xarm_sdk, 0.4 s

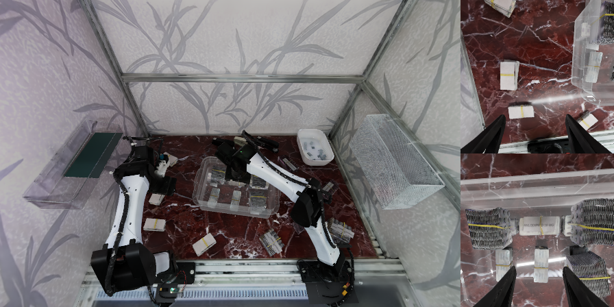R 348 33 138, 32 -1 -95, -18 -98 -5, 58. L 267 334 188, 30 -4 -95, -14 -99 0, 79. Camera -120 76 883, 63 -1 -77, -1 -100 1
right.set_servo_cartesian([348.0, 33.0, 138.3, -177.2, -18.7, -11.2])
right.set_gripper_position(532)
left.set_servo_cartesian([266.5, 334.3, 187.8, -179.9, -17.8, -8.0])
left.set_gripper_position(720)

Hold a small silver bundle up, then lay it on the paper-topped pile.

right.set_servo_cartesian([337.2, 85.4, 116.3, -174.6, -25.6, -15.5])
right.set_gripper_position(523)
left.set_servo_cartesian([266.4, 334.3, 187.7, -179.9, -17.8, -8.0])
left.set_gripper_position(728)
